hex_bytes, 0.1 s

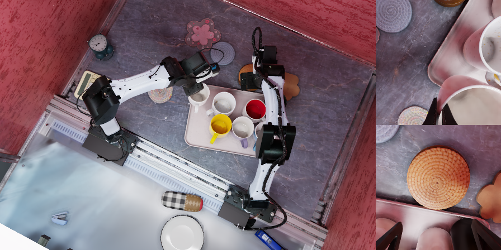R 268 1213 408, -2 98 19, 100 1 7, 95. L 33 1170 391, 33 93 14, 37 0 -93, 8. Camera 1299, 0 98 19, 100 0 0

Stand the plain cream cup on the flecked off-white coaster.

8058037FC8008008000008088017F880C7FC7F2FE1
